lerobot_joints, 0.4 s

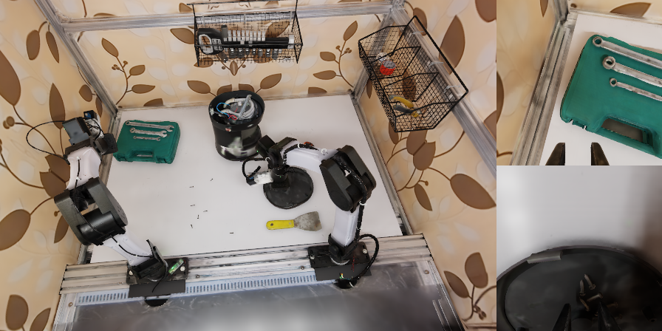R joints 33 105 67 -52 1 -58, 266 -128 31, 0 0 -100, 100 2 0, 21. L joints 25 95 73 -25 11 11, 424 474 173, 69 13 -71, 18 -98 -1, 19. Camera -190 -1 956, 52 -2 -86, -8 -100 -2
{"right_j1.pos": 32.8, "right_j2.pos": 104.8, "right_j3.pos": 67.1, "right_j4.pos": -52.2, "right_j5.pos": 0.6, "right_j6.pos": -57.7, "right_grip.pos": 22, "left_j1.pos": 24.7, "left_j2.pos": 94.6, "left_j3.pos": 72.7, "left_j4.pos": -24.9, "left_j5.pos": 10.9, "left_j6.pos": 10.9, "left_grip.pos": 21}

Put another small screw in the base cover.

{"right_j1.pos": 40.0, "right_j2.pos": 101.6, "right_j3.pos": 71.5, "right_j4.pos": -59.8, "right_j5.pos": 0.5, "right_j6.pos": -47.6, "right_grip.pos": 27, "left_j1.pos": 24.7, "left_j2.pos": 94.6, "left_j3.pos": 72.7, "left_j4.pos": -24.9, "left_j5.pos": 10.9, "left_j6.pos": 10.9, "left_grip.pos": 20}
